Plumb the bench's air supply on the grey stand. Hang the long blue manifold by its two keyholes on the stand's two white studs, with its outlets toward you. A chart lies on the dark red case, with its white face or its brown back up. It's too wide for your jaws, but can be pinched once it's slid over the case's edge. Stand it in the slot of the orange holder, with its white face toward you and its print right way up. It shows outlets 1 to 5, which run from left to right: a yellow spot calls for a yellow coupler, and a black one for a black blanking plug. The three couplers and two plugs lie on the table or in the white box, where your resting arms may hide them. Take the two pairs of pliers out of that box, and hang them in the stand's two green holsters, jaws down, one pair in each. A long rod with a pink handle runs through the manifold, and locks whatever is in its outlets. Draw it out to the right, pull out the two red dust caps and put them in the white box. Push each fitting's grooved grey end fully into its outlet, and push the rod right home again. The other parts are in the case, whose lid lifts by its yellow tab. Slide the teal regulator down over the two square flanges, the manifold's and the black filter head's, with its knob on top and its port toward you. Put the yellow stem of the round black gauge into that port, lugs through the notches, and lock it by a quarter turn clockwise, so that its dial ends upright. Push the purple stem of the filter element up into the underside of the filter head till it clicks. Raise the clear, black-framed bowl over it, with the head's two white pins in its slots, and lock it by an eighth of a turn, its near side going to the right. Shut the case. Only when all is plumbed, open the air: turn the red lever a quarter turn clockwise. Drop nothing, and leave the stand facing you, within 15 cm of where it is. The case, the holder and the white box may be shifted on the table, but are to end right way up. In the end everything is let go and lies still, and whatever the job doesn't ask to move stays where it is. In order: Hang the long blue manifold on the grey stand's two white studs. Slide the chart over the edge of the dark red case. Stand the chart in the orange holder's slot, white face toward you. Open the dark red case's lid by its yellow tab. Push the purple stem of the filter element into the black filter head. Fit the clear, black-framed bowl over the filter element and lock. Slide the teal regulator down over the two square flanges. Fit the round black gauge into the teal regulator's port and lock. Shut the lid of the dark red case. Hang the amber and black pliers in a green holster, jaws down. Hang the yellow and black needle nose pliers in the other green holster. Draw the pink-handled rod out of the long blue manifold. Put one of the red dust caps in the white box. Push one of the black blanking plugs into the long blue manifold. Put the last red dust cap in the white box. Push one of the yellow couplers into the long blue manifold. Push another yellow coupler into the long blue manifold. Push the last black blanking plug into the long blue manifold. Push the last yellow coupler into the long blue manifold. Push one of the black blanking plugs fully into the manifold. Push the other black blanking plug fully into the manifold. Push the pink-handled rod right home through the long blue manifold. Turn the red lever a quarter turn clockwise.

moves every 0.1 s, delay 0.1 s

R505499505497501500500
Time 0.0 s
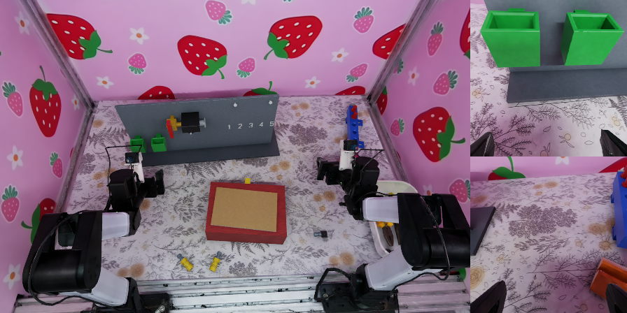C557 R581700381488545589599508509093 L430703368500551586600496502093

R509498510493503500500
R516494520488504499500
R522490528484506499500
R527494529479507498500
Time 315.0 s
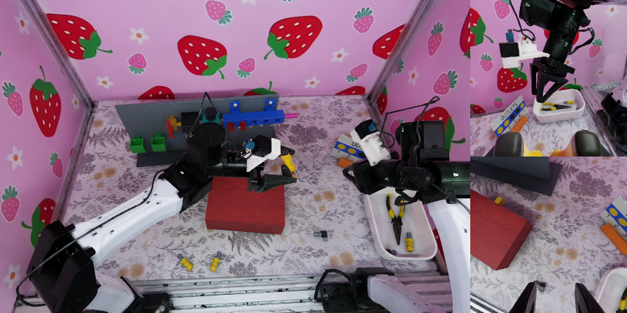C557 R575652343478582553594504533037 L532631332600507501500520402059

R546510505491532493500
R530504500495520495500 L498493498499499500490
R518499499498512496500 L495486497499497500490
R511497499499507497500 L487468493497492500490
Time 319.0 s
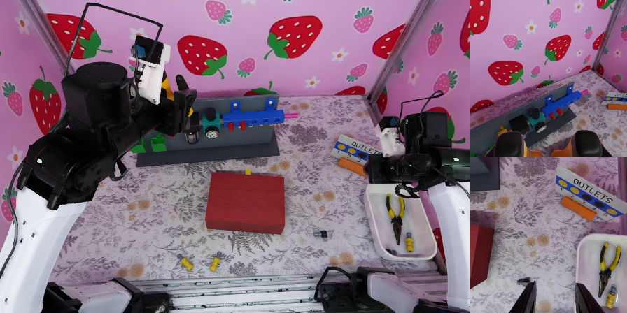C557 R587654344498587550600500505037 L469597356532534588594500466059

L452548541491479503490
L459553544493484503490
L466554545496489502490
L471549544500493500490
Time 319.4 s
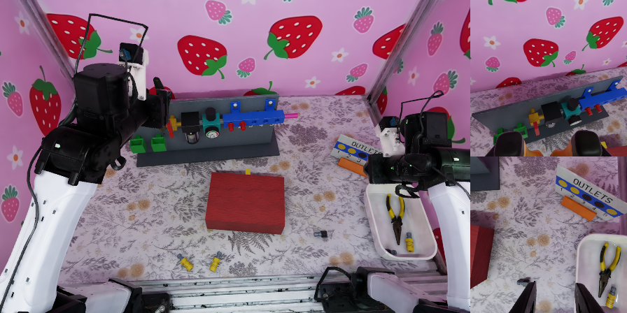C557 R587654344498587550600500505037 L454615368511545588599501487059

L476546544503497500490
L479544544504500500490
L481543545505502500490
L482543545505503500490
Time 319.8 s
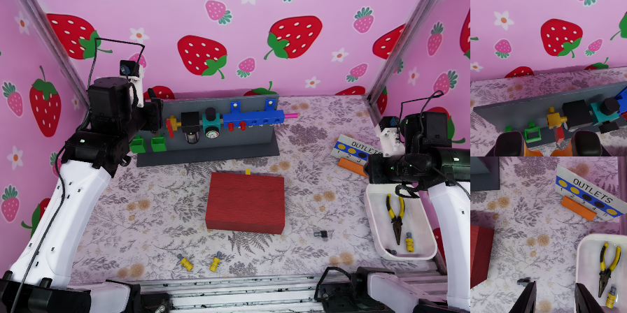C557 R587654344498587550600500505037 L445634380506548588600500493059

L484543541506503500490
L485541538506503500490
L490534528506503501490
L494527520506503501490
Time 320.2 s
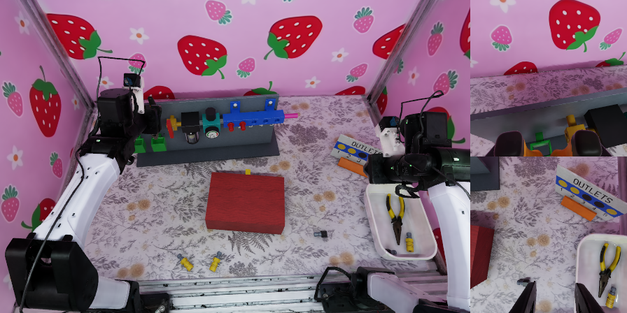C557 R587654344498587550600500505037 L440652391507548588600500492059

L498516512506503501490
L499509508505503500490
L498502506504502500490
L497500504
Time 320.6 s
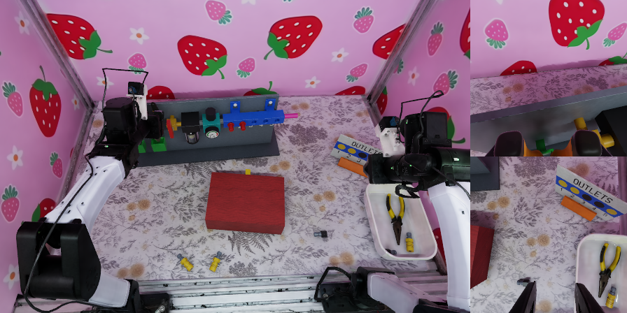C557 R587654344498587550600500505037 L440657393509544589600500490059

L496501503
L496503502
L496505501
L496506501
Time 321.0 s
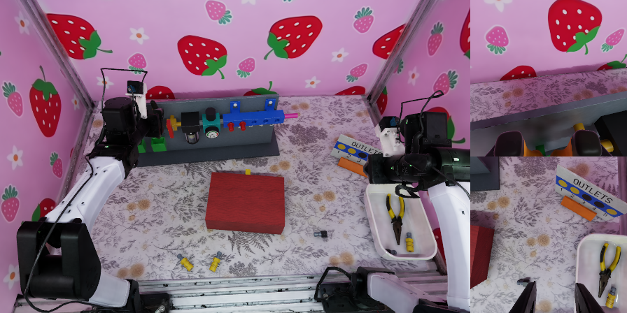C557 R587654344498587550600500505037 L440656394509542590600500490059

L497506500
L499505500
L500503500
hold
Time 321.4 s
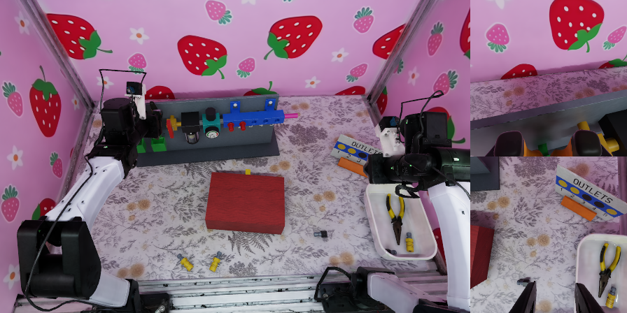C557 R587654344498587550600500505037 L439657394509543590599500490059

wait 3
L499501500
L499503500
L499507499
L499511499
L499514499
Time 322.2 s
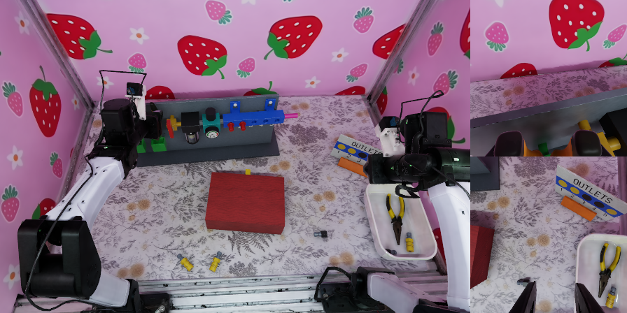C557 R587654344498587550600500505037 L439659393509544589599500490059

L499514500
L499513501
L499512501
L499513501
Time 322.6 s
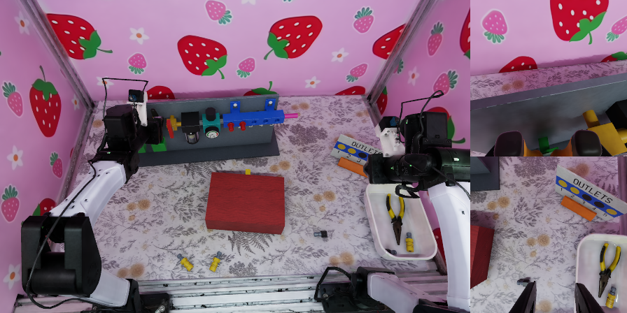C557 R587654344498587550600500505037 L439665393509544589599500490059

L500515501
L500516501
L501515501
L501512501
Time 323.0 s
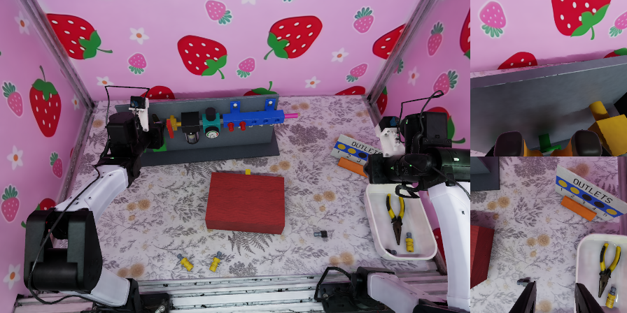C557 R587654344498587550600500505037 L438671393509544589599500490059

L501509501
L501508501
L501507501
L501507501
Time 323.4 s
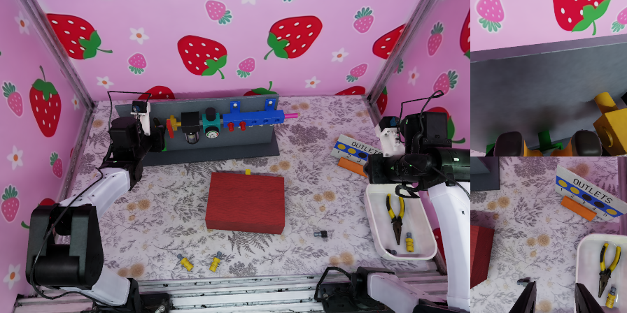C557 R587654344498587550600500505037 L438674393509544589599500490059

L501504501
L500506501
L500508500
L500508500
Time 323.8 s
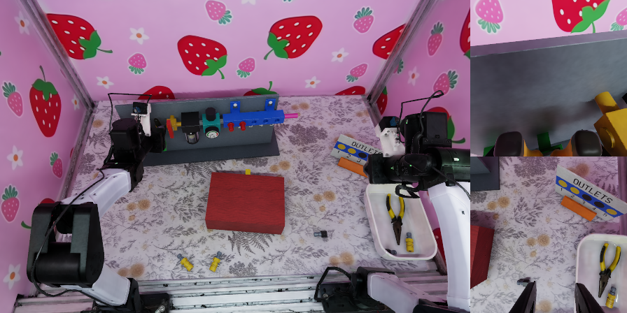C557 R587654344498587550600500505037 L439674393510542590599500489059

L499508499
L499508499
L499508499
L499508499
L499508499
L499508499
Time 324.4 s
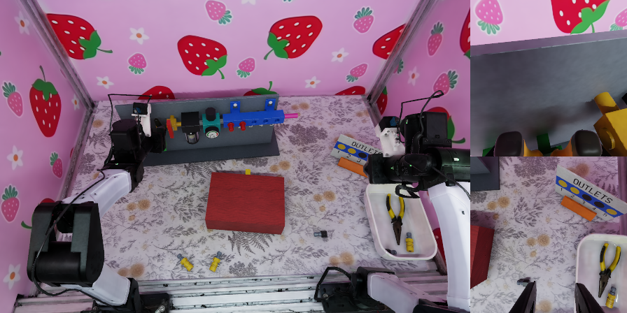C557 R587654344498587550600500505037 L439674393510541590599500489059

L499507499
L499508499
L499508499
L499507499
L499507499
L499507499
L500504499
L500500499500500500490
L500500499500500500514
L500501499500500500507
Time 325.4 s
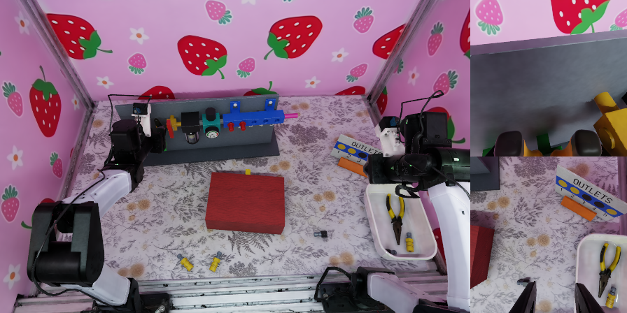C557 R587654344498587550600500505037 L439674393510541591599500489059

L500500499499500500506
L500501498
L500501497
L500501497
